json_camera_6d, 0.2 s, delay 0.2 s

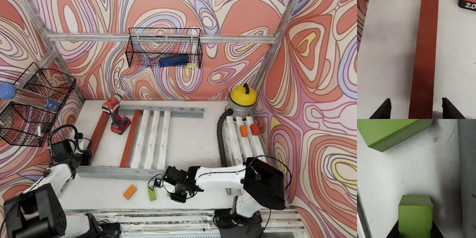R -18 348 811, -30 56 77, 18 -76 62, 29. L -476 175 868, -19 -4 98, 98 4 19, 57. Camera 872, 1 -63 -77
{"right": {"position": [-0.018, 0.348, 0.811], "rotation": [-0.936, -0.329, -0.127, 0.183, -0.761, 0.623], "gripper": 0.029}, "left": {"position": [-0.476, 0.175, 0.868], "rotation": [0.051, -0.998, -0.031, 0.980, 0.044, 0.193], "gripper": 0.057}}

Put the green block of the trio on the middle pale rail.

{"right": {"position": [0.043, 0.294, 0.752], "rotation": [-0.893, -0.450, 0.012, 0.369, -0.716, 0.593], "gripper": 0.000}, "left": {"position": [-0.476, 0.175, 0.868], "rotation": [0.051, -0.998, -0.032, 0.980, 0.044, 0.193], "gripper": 0.058}}
